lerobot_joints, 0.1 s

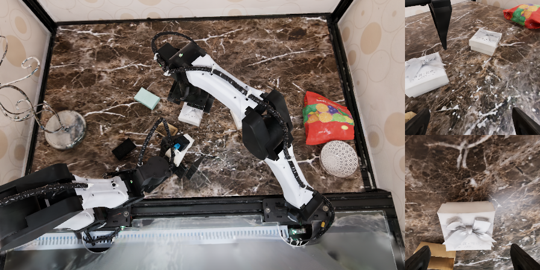R joints 43 136 124 -78 0 64, 338 4 78, -1 -1 -100, -36 -93 1, 93. L joints -64 92 14 52 -15 -7, 197 13 67, 62 -66 -42, -73 -69 0, 93. Camera 4 -27 811, 30 0 -95, -3 -100 -1
{"right_j1.pos": 42.7, "right_j2.pos": 135.8, "right_j3.pos": 123.5, "right_j4.pos": -78.4, "right_j5.pos": 0.2, "right_j6.pos": 63.9, "right_grip.pos": 98, "left_j1.pos": -64.1, "left_j2.pos": 91.8, "left_j3.pos": 13.7, "left_j4.pos": 51.9, "left_j5.pos": -14.8, "left_j6.pos": -7.2, "left_grip.pos": 98}

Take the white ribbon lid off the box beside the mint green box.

{"right_j1.pos": 43.3, "right_j2.pos": 137.1, "right_j3.pos": 123.2, "right_j4.pos": -76.9, "right_j5.pos": 0.2, "right_j6.pos": 63.7, "right_grip.pos": 99, "left_j1.pos": -64.1, "left_j2.pos": 91.8, "left_j3.pos": 13.7, "left_j4.pos": 51.9, "left_j5.pos": -14.8, "left_j6.pos": -7.2, "left_grip.pos": 99}
